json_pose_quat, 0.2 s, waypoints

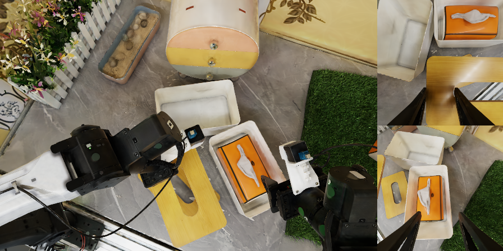R 295 -141 159, 46 45 -77, 68 -74 -2, 71. L 241 100 150, 28 -27 -92, -71 -71 -1, 50. Camera 162 13 742, 27 12 -96, 37 -93 -1
{"right": {"position": [0.295, -0.141, 0.159], "rotation": [0.134, -0.878, -0.337, -0.312], "gripper": 0.071}, "left": {"position": [0.241, 0.100, 0.150], "rotation": [0.073, 0.906, -0.375, 0.183], "gripper": 0.050}}

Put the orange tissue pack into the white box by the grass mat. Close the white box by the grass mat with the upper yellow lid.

{"right": {"position": [0.303, -0.139, 0.186], "rotation": [0.161, -0.841, -0.348, -0.383], "gripper": 0.070}, "left": {"position": [0.260, 0.080, 0.156], "rotation": [0.079, 0.906, -0.372, 0.184], "gripper": 0.044}}
